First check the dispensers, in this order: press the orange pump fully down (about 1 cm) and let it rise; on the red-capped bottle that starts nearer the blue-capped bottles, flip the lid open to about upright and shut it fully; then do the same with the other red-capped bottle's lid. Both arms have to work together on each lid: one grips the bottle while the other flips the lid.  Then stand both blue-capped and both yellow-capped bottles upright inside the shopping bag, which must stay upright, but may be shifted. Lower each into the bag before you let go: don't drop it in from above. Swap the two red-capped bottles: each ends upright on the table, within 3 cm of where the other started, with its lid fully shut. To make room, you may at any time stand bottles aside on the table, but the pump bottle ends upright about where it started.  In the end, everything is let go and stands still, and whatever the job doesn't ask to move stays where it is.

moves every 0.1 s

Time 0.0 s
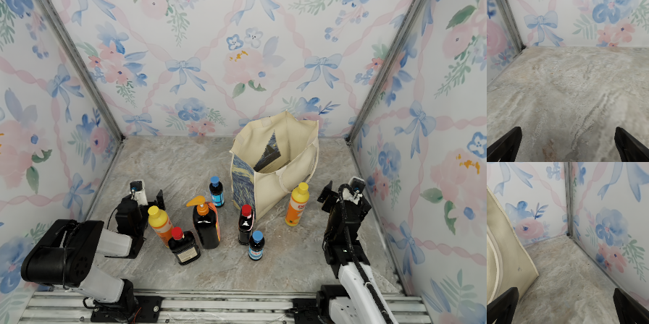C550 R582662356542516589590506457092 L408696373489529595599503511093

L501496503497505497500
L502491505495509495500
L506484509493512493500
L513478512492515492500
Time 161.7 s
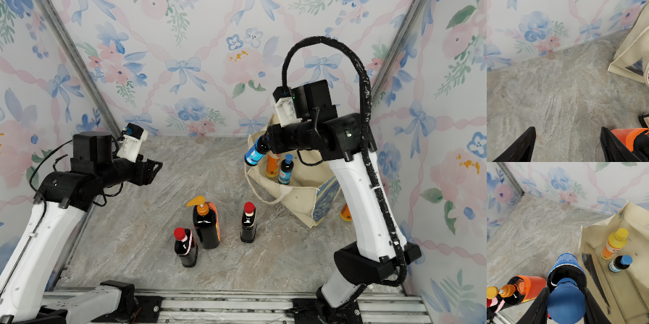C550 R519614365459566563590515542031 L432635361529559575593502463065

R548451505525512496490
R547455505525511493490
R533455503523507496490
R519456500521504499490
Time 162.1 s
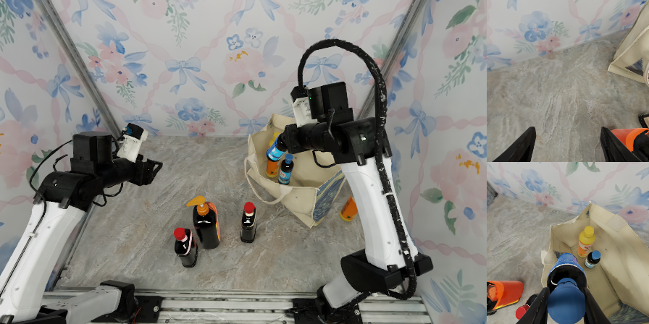C550 R531614367473566570594504533031 L432635361529559575593502463065

R509453498520501502490
R505453497520500504490
R504453497519500505490
R504453497519500505490
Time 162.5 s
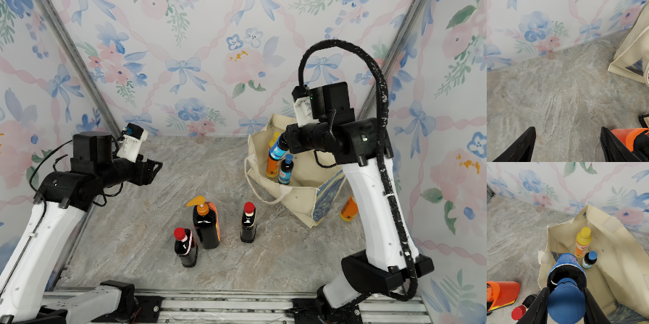C550 R532613367474564572594502533031 L432635361529559575593502463065

R504455498518500505490
R502461500516500505490
R500471504512500504490
R499484507508501503490
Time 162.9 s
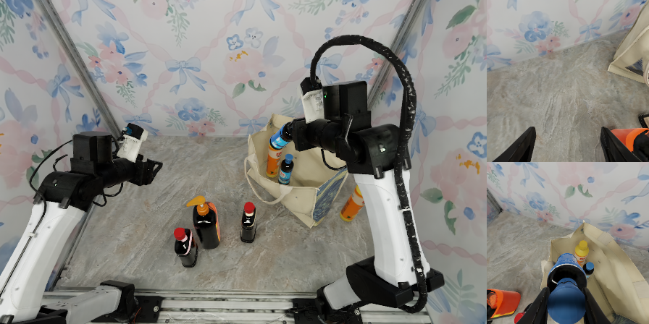C550 R533603365471553580594501534031 L432635361529559575593502463065

R498494508503501501490
R499501507
R499504504
R499505504
R499505504
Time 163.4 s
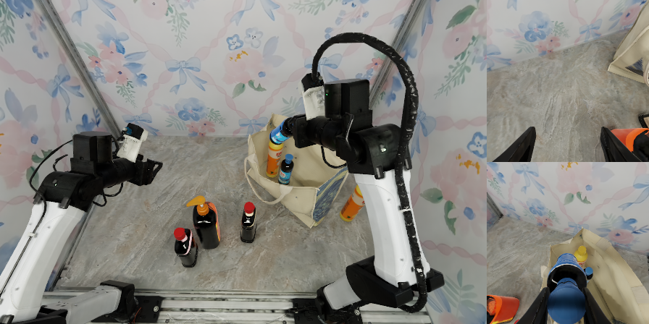C550 R533601366471551581594500533031 L432635361529559575593502463065

R499504503
R499502502
hold
hold
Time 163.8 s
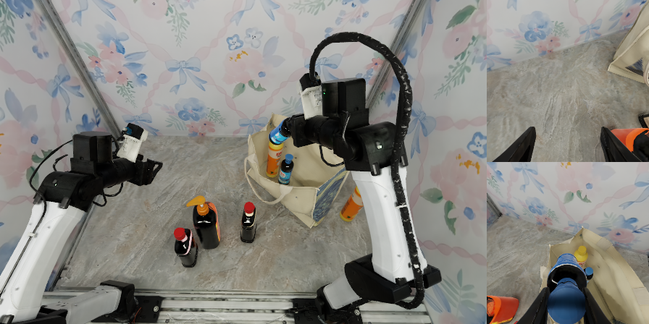C550 R532602367472552581594500533031 L432635361529559575593502463065

R501500498
R500501498
R500501498
R500501498
R500501498
R500501498
R506515500495500497490
R511529502489501494490
R520553505480502490490
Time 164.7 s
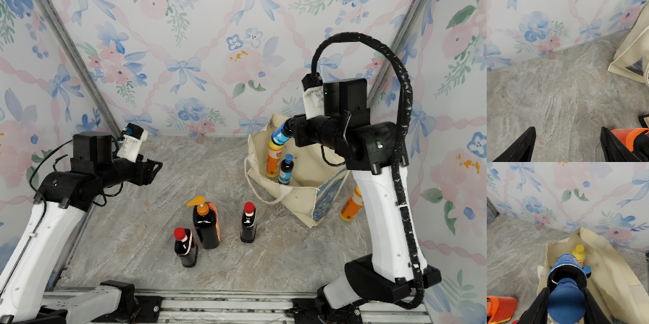C550 R535604367474554580595500531031 L432635361529559575593502463065

R526574506472502486490
R531592510466500483490
R534601511463498482490
R534600512465494483490
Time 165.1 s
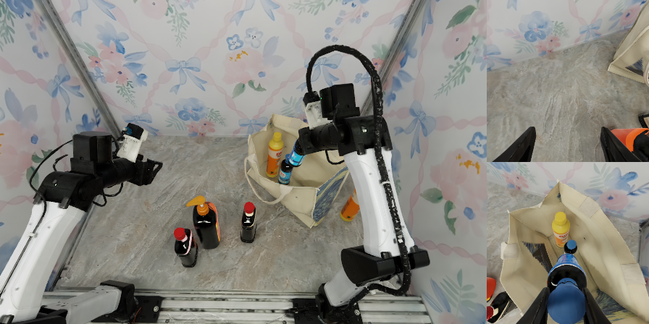C550 R546627373488576563596493526031 L432635361529559575593502463065

R534595512468491485490
R527591512472485489490
R521588512475481492490
R507579514482483501490
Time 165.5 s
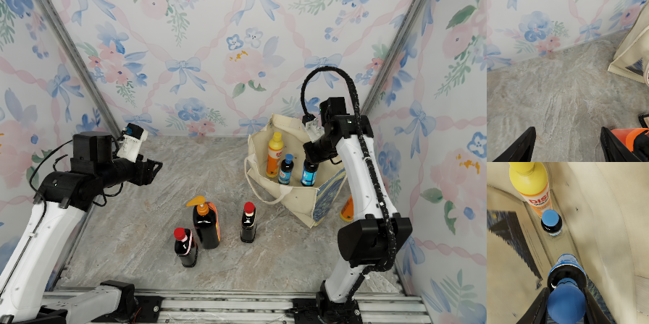C550 R557653380494591541593490536031 L432635361529559575593502463065

R496570516487487510490
R489556510492491512490
R487547504495494511490
R488542496495495508490
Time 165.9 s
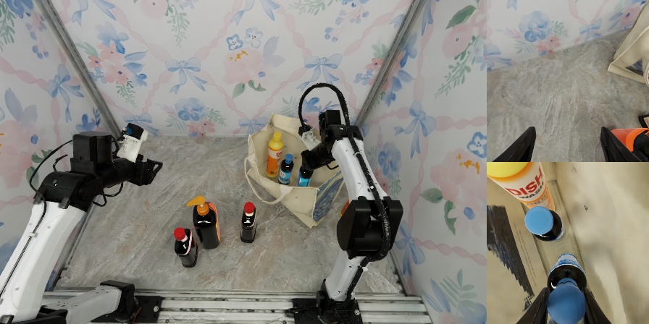C550 R557670386486592537591497542031 L432635361529559575593502463065

R490540491494496506490
R493534491496497504490
R495529493497497504490
R495520491497497503490
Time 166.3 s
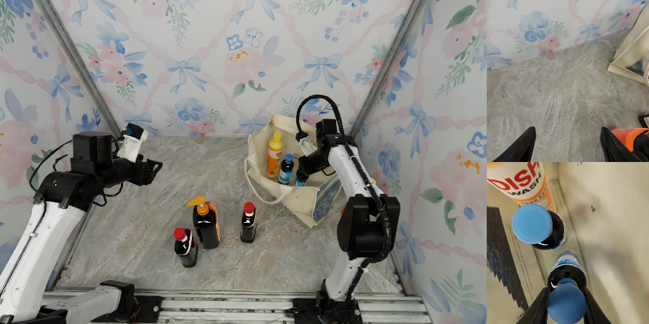C550 R556677388483590540590498543031 L432635361529559575593502463065

R497519488494498502490
R498519484492498502490
R498519482490498501490
R498519481490498501490
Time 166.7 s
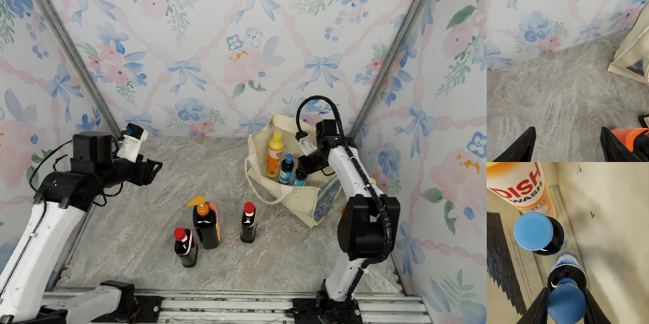C550 R555677389482589542590498543031 L432635361529559575593502463065

R498519481490498501490
R498519482490498501490
R498519482490499501490
R498518483490499501490
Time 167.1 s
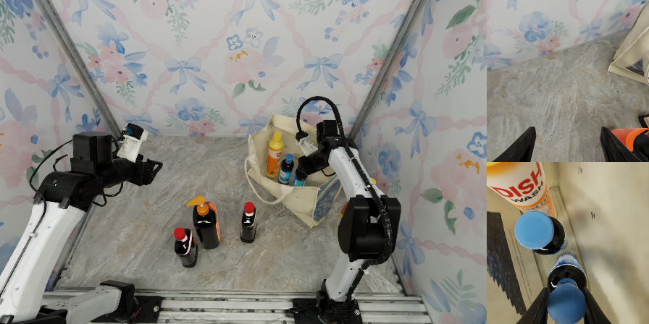C550 R556677389481589543590498544031 L432635361529559575593502463065

R498518483490499501490
R498518483489499501490
R498518483489499501490
R498518483489500501490
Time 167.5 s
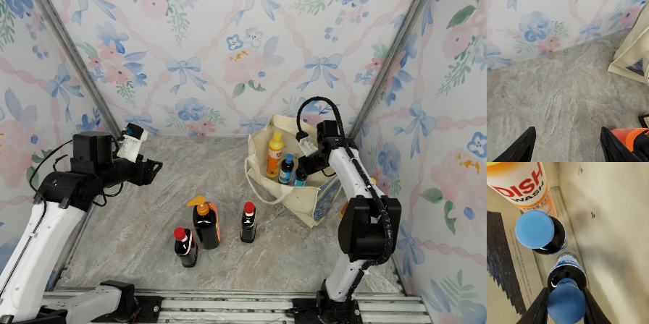C550 R556677389481588543590498544031 L432635361529559575593502463065

R499509492495500500516
R500499502500501500516
R500500501500501500515
R500496503
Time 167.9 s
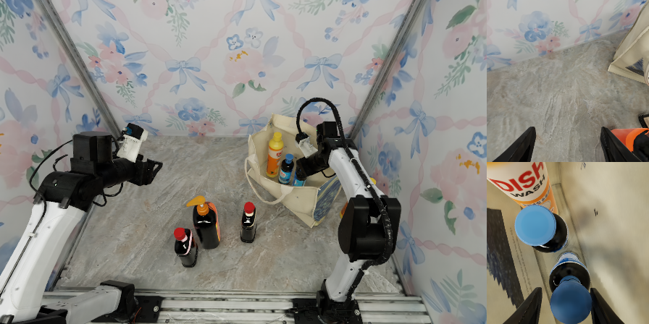C550 R555678388481589541590499544046 L432635361529559575593502463065

R500490502500501500500
R500485502498501499500
R500479501497501499500
R500476501496500500500
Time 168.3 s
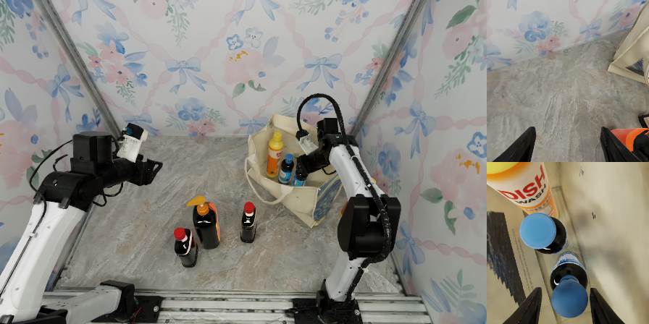C550 R555674389481589541590499544046 L432635361529559575593502463065

R501477496495500499500
R501478492494500499500
R501478488495500497500
R502476486496500496500
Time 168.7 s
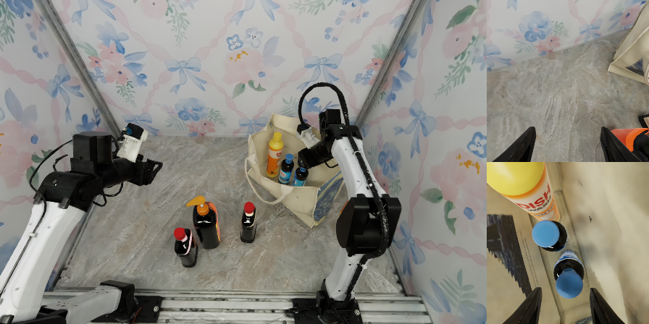C550 R555667389481590539589500545046 L432635361529559575593502463065

R503474482497501493500
R504470478499501490500
R502467477501502491500
R499461476503503493500
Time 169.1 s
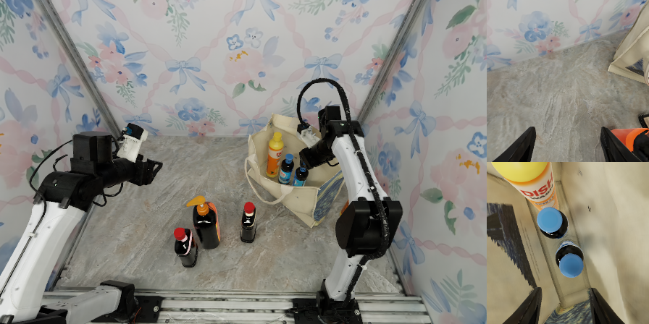C550 R556663384487592536589495545046 L432635361529559575593502463065

R495448477507506496500
R492439477510509499500
R490442478510510501500
R490449479510509503500
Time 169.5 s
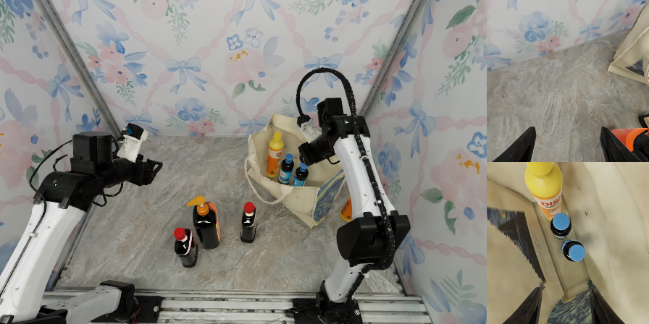C550 R553650380489589544591491540046 L432635361529559575593502463065

R488450478510509504500
R485448478511509506500
R484448480512508506500
R486450481513507506500
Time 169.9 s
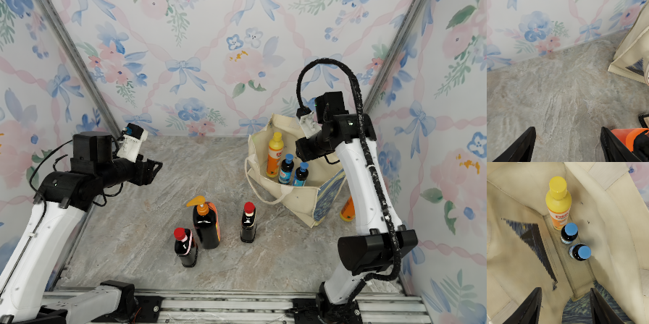C550 R548640376487585551593492536046 L432635361529559575593502463065

R485448482514506508505
R483445483516505509505
R484445484516504509505
R487448483516504509500
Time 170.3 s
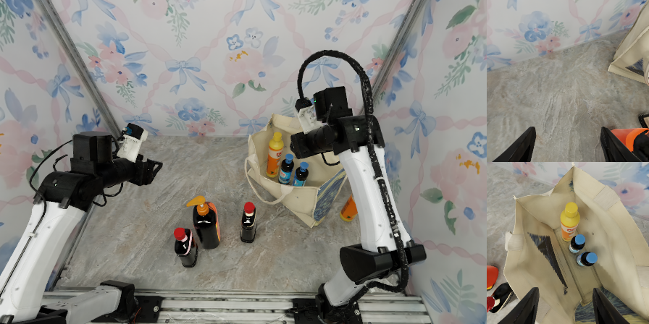C550 R541626371482577561594495534052 L432635361529559575593502463065

R508457478515509509500
R527466473513514508500
R553485468510521506500
R571500468508527504500
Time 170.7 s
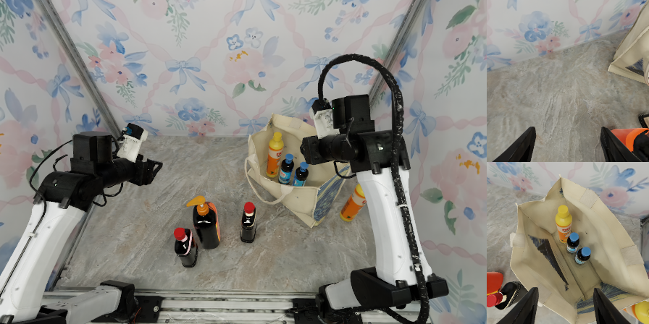C550 R550622361486571569598498522053 L432635361529559575593502463065

R574512471506529502506
R568514475506528501506
R555510482508524500500
R548507486509522499500
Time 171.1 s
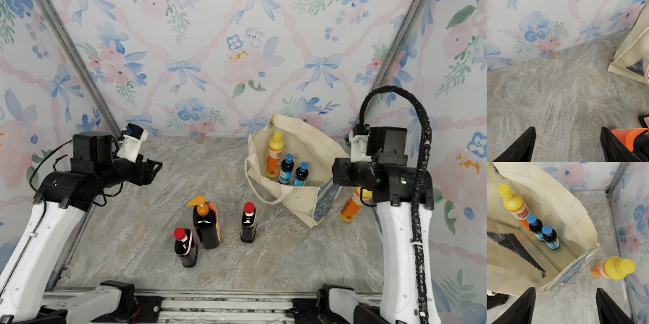C550 R572632351505572569600499493058 L432635361529559575593502463065

R542504489510520498500
R541503490510520498500
R539506493509519498500
R537508496509518498500
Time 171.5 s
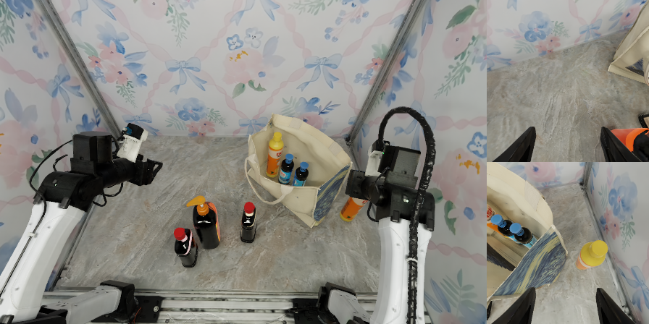C550 R584640346519571568597499475058 L432635361529559575593502463065

R534512502509516498500
R533514506509514498500
R530513514509511498500
R527510521509509498500
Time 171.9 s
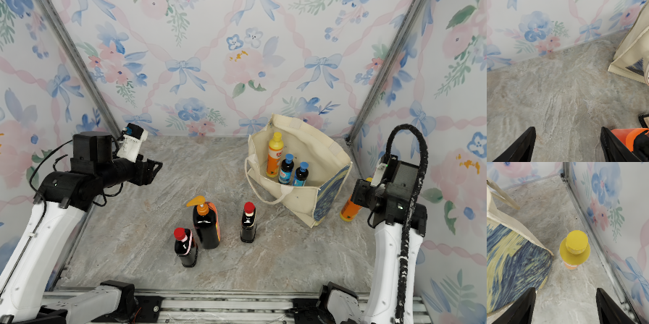C550 R593651346526571565593500463058 L432635361529559575593502463065

R521505527509506498500
R518503529509504497500
R514495522508504497500
R510488514508503497500
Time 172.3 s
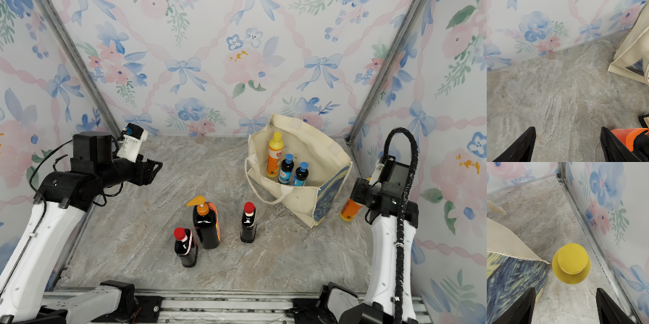C550 R596657352528570566592500461058 L432635361529559575593502463065

R508483509508503497500
R506484506507503498500
R505486504505503498500
R505487503505503499500
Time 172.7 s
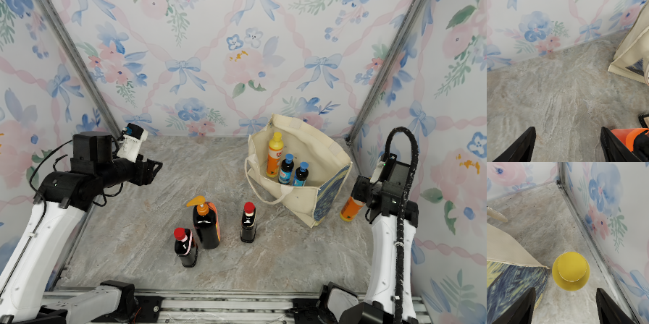C550 R597656354529568568592500461058 L432635361529559575593502463065

R504488502504503499500
R503489502503502499500
R502491501503502499500
R502492501
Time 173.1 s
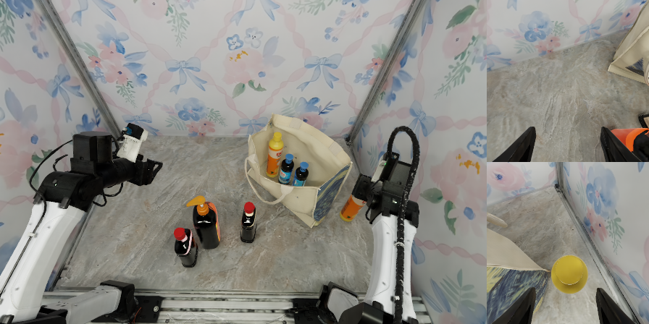C550 R598655354530566568591501459058 L432635361529559575593502463065

R501494501
R500495500
R500496500
hold
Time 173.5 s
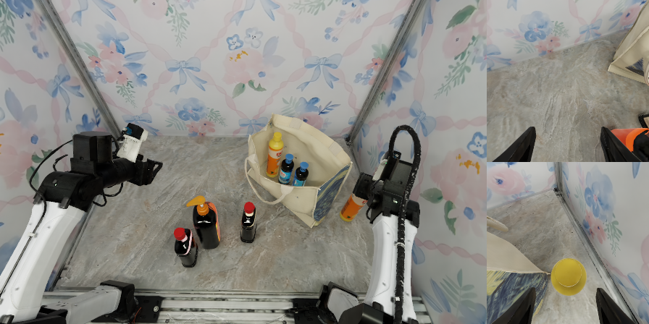C550 R598653354531565569591501458058 L432635361529559575593502463065

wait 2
R503507503
R508514508
R510521514
R511529518
